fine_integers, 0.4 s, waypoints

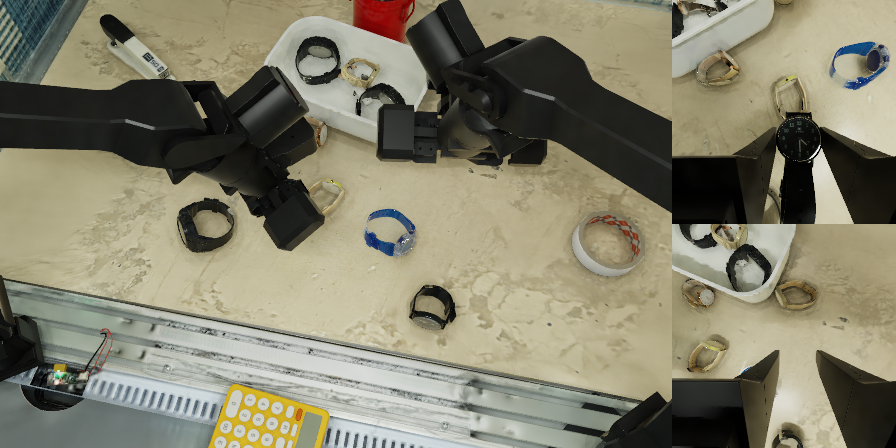R 325 -121 132, 40 8 -91, 16 -99 -2, 33. L 255 70 84, 33 -31 -89, -72 -70 -2, 35. Camera -102 -64 710, 45 9 -89, 19 -98 0
32497,-12135,13190,-30137,-2393,-6334,3256,25486,6967,8385,26795,-11388,6488,3469

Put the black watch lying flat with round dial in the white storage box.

26537,-15195,13213,-30768,1724,-7091,3268,38870,7479,10533,29571,-3966,8009,0
